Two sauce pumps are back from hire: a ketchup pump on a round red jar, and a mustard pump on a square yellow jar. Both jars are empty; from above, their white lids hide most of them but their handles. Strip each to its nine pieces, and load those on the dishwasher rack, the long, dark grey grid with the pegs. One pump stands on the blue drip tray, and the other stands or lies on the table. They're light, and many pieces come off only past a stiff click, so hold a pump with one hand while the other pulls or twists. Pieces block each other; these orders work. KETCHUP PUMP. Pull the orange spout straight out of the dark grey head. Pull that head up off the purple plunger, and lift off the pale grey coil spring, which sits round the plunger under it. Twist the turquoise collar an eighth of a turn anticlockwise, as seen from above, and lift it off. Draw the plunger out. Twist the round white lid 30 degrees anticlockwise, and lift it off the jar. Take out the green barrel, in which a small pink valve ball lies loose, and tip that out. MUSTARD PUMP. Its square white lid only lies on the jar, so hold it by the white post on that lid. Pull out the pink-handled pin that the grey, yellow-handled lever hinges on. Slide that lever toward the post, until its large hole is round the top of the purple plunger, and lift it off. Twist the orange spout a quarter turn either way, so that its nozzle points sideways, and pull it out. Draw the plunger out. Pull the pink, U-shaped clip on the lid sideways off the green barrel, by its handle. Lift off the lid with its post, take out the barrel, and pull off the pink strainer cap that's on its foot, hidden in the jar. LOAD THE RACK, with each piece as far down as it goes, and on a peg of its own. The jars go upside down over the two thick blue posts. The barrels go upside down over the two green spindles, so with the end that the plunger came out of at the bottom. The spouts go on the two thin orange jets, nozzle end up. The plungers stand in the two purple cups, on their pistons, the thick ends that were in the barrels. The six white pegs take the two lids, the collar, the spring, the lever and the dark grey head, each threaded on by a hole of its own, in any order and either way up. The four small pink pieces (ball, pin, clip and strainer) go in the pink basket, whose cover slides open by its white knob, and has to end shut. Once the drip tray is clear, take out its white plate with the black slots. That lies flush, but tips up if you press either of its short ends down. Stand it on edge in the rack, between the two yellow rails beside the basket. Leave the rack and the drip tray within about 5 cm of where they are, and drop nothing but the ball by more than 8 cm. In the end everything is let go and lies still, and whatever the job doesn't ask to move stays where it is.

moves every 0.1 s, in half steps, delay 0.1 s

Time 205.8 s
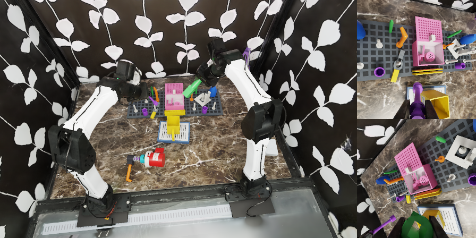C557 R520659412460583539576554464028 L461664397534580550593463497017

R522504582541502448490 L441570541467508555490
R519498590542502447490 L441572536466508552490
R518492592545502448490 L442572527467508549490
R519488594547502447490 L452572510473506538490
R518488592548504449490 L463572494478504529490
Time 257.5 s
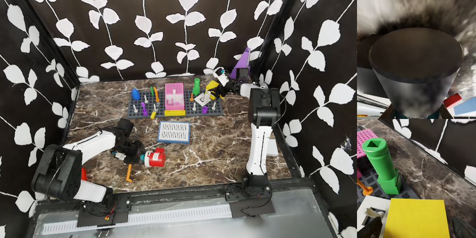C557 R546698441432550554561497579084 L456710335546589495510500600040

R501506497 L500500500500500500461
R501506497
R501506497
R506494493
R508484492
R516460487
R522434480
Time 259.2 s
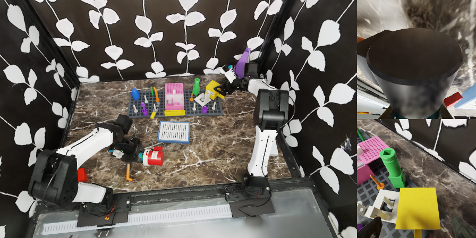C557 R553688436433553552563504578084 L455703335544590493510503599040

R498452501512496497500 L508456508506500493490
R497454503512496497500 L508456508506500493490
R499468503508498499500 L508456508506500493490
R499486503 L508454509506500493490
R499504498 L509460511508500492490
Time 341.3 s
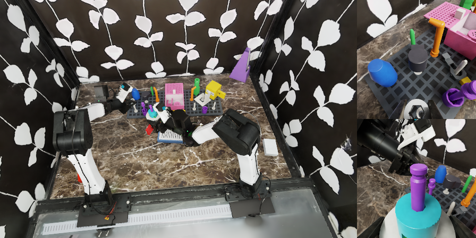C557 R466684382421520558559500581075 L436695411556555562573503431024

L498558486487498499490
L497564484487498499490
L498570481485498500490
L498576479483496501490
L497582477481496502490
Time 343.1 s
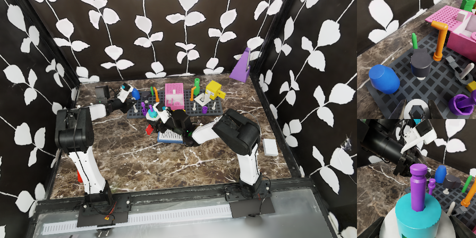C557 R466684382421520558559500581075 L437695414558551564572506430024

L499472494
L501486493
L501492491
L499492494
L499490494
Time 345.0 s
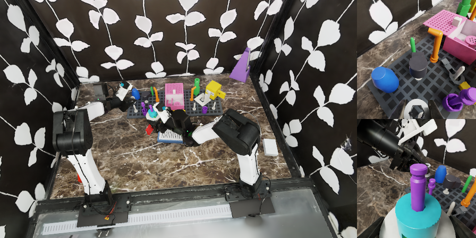C557 R466684382421520558559500581075 L437692412558553562572503430024

L496512485488496503490
L496516485488496503490
L496514486490496502490
L497512488491496504490
L498512490493498503490
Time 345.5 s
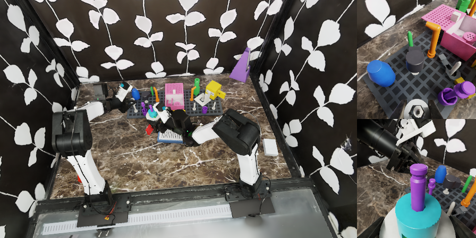C557 R466684382421520558559500581075 L437693410557556560572500431024

L497510493494498502490
L498508494
L498506496
L498506496
L499506498
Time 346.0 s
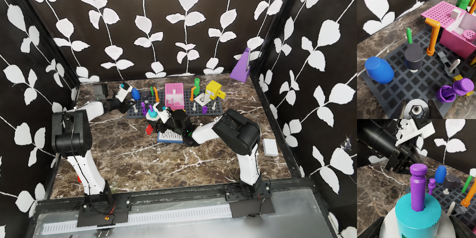C557 R466684382421520558559500581075 L437693409557558559573498431024

L499504498
L499504498
L501504497
L501502497
hold
L501502497
L501504497
L501504497
hold
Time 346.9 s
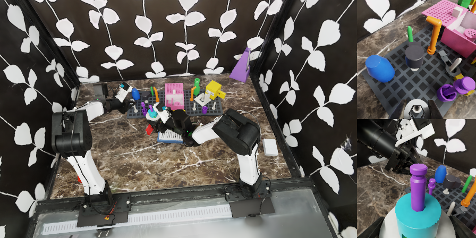C557 R466684382421520558559500581075 L436694409556559559573498432024

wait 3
L501500502
L501502502
L501506502
L501510502
L502516504
L502520506
L501522506
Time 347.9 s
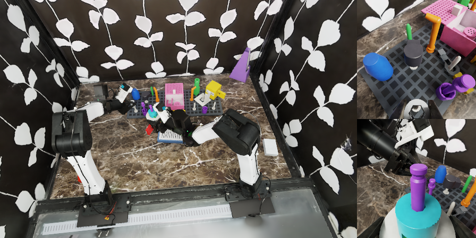C557 R466684382421520558559500581075 L436695408556559558573498432024

L502528506
L502534506
L502538506
L501542506
L500544504
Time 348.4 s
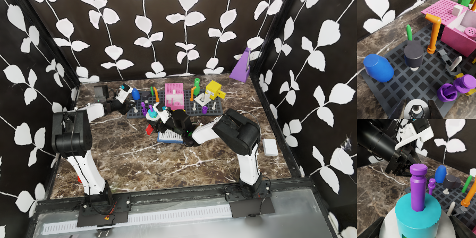C557 R466684382421520558559500581075 L437695409556558560573500432024

L501546502
L500548500
L500552500
L500556500
L500556500
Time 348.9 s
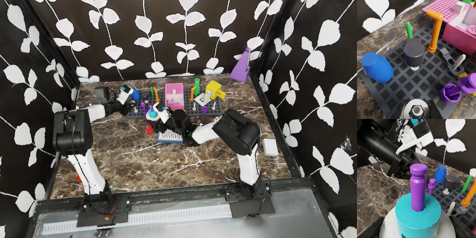C557 R466684382421520558559500581075 L437697409556557560573501432024

L500552500
L500546500
L500546500
L498548501
L498548501
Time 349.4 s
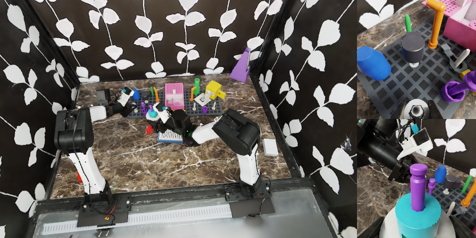C557 R466684382421520558559500581075 L437701409556557560573500432024

L500542500
L500536500
L497532499
L498532501
L500532500
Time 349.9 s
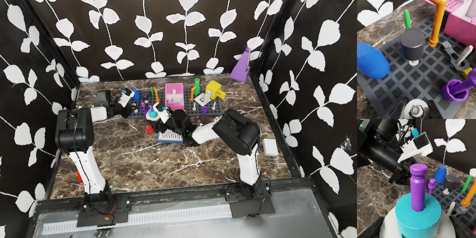C557 R466684382421520558559500581075 L437703409556558560573500432024

L499526498
L499516498
L499506498
L499504498
L499504498
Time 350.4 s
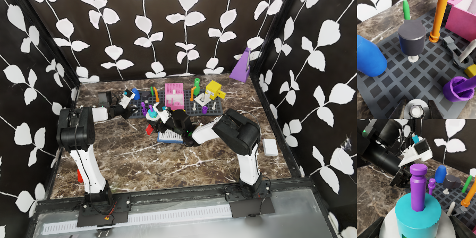C557 R466684382421520558559500581075 L437707409556558559573499432024

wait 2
R502498499494500501490 L499502498500500500514
R504494498487498501490 L499502498500500500513
R507484495472496501490 L499502498500500500511
R509476490459494500490
R509466490451492502490 L494488496
R509466490446492501490 L490478491
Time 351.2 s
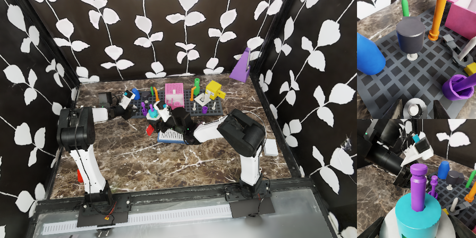C557 R467682380420526554557509582075 L437708409556559558573499432036

R509478485441490499490 L480456478
R511490480436490497490 L469430468
R513496475433488496490 L462410451511504506500
R515494474435488495490 L463402440520508511500
R511496476448490496490 L482428449517510510500
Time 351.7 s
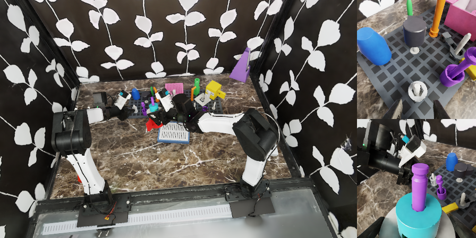C557 R468674380417536542554531578075 L433704405554560558574498433036

R510492474451492497490 L488444442520514515540
R512490471449490498490 L487452434525516522540
R511488476456492499490 L486456436522514521535
R512478477454492500490 L482440438530516524515
R513476475452492499490 L482436438534518529508
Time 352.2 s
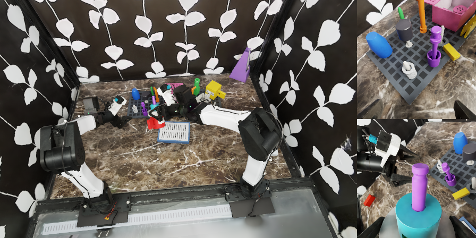C557 R470672379416546527551552569075 L428694392551559562570514430085

R509478475456492499490 L485452441528516525500
R512476473452490501490 L498448440531516526500
R515482470445490500490 L511446439532518530500
R517480469438488498490 L528442434536520533500
R516480467434488498490 L537432440540520537500
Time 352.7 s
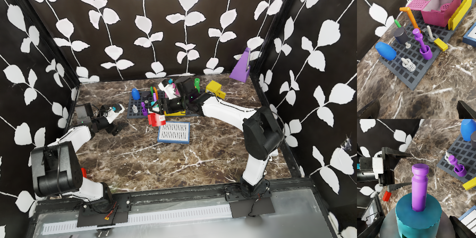C557 R471666378414549516548565559075 L427688381548556567561534428089

R515490463429486496490 L544436444541518539500
R516504461425484493490 L547444443538516538500
R517510458423484492490 L544448444536514539500
R520506456421484493490 L540448446536512539500
R520500455421486495490 L538450447536512539500
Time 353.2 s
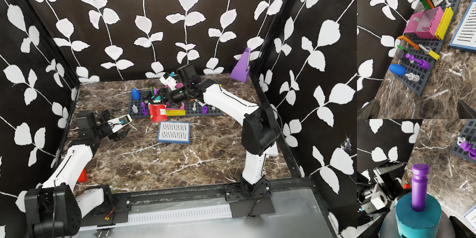C557 R473657377413548496544582538075 L437675368546547576540565436089

R520494455422486496490 L536454443534510540500
R519498457432488494490 L535456444534508540500
R515502459441488495490 L536458443534508540500
R513510464452490495490 L543462453531504537500
R511514469461492495490 L548466464530502535500
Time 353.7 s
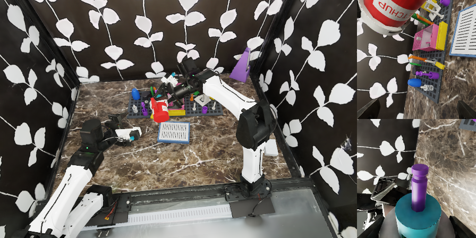C557 R475653374413545481542589518075 L447666358546538580519584450089

R509516475468494496490 L537474480523498529500
R507514480472494497490 L534472492523494527500
R505512482475496498490 L540462496526492526500
R505512482475496498490 L552450495530494524500
R505512482477496497490 L550434500535494520500
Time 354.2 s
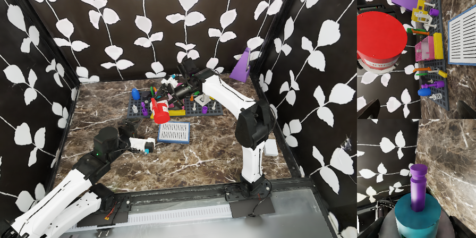C557 R475654372414544476543590513075 L460664350547537580497592460089

R504508485483496496490 L536422508538490512500
R504504489488498498490 L527420512535490507500
R503500492 L522426510531492502500
R503498497 L518428507528494499500
R498498496 L519432505523496497500
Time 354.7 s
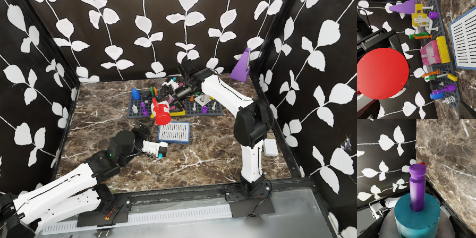C557 R477655371414543471544590504075 L471662349543534583480594472089

R498500494 L520436502520498496500
R498500494 L520440500518500497500
R498500494 L514444503517498495500
R498500496 L512446503517498495500
L514446503517498495500
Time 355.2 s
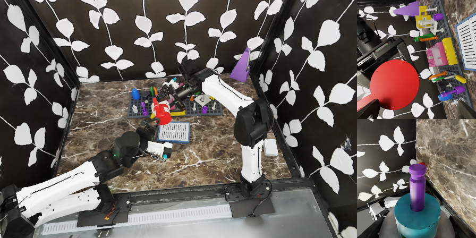C557 R477655371414543471544590503075 L476659349544531584476594478089

L510446502515498494500
L505444502514498492500
L500444504513496490500
R501496502 L499448503512496488500
R500496500 L499452503510498489500
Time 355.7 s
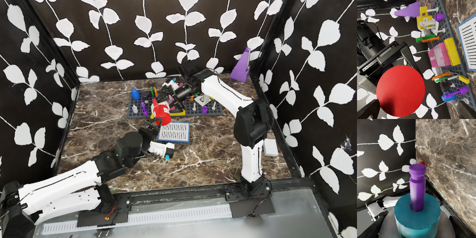C557 R476656371415543470544590503075 L477658348544530585474594480089

R500496500 L499452503510498489500
R502496499 L499458503509498490500
R502494499 L498468501508498492500
R502494499 L497484499
R502494499 L499496498
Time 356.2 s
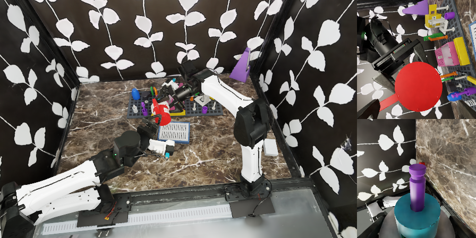C557 R476656371415543470544590503075 L478653349544524587478596484089

R500496500 L500500500
hold
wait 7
L504506509
L509508516
L516510526
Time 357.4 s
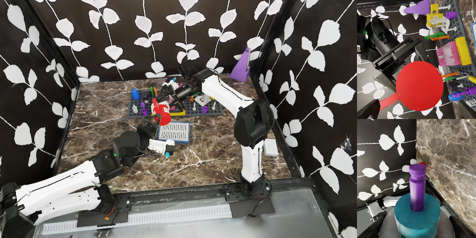C557 R476655371414542471543590504075 L478653349544524587478596485089

L517506530
L515500530
L515496524
L513494520502502495500
L512494519
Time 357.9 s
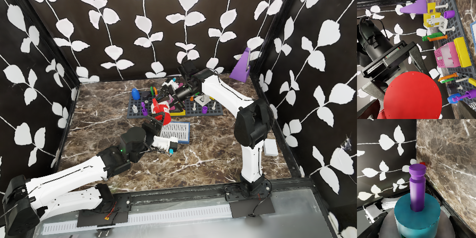C557 R476655371414542471543590504075 L480655354543525587476596483089

L511496519
L508496518
L507498517
L506496515
L505496511
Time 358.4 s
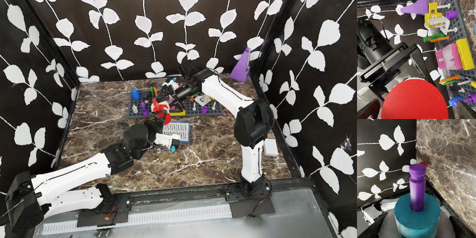C557 R476655371414542471543590504075 L482656356543525587477596484089

L503496507
L502496504
L500498504
L500498504
hold
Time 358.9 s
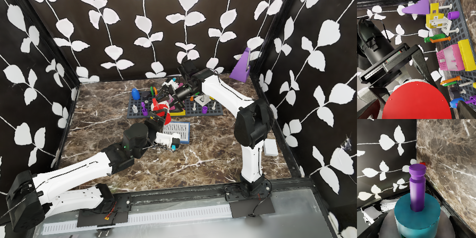C557 R476655371414542471543590504075 L482655357544524587478596484089

hold
hold
hold
hold
L500500500500500500460
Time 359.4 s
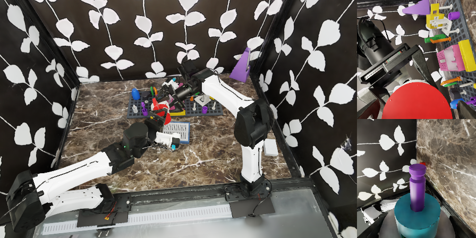C557 R476655371414542471543590504075 L483655357544524586478596484089

L500500500500500500460
L500502500500500500460
L498502501500500500460
L498502501500500500460
L498502501500500500460
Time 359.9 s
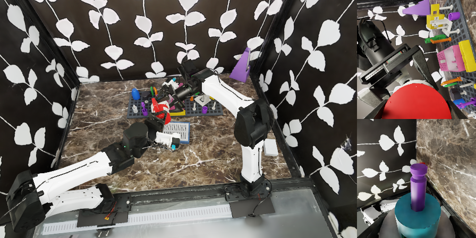C557 R476655371414543471543590504075 L483655357544524586478596484064

hold
hold
hold
hold
hold
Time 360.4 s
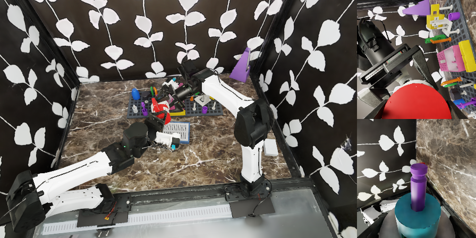C557 R476655371414543471544590504075 L483655358545524586478596484064

hold
L500500500501498493490
L500500500503498488490
L500500500505496472490
L500498500509496459490
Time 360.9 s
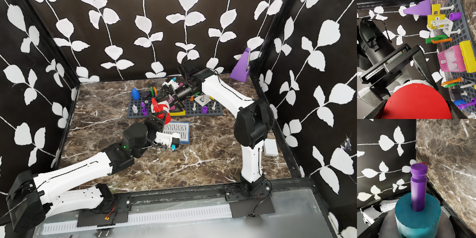C557 R476655371414543471544590504075 L483655358545523586479597485064

L499496498510494448490
L500494500510494443490
L500492500509494440490
L499492498509494440490
R500498496 L498492496506496449490
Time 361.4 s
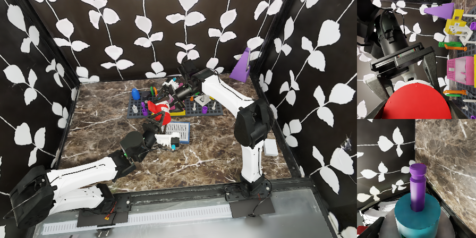C557 R477656372415544472544589504075 L483655358546502589508599493064

R499496494 L497492497506496458490
R499498494 L494494496501496471490
R499498494 L494496496500496480490
R499498494 L496498495499496487490
R500500496 L497500497499496492490
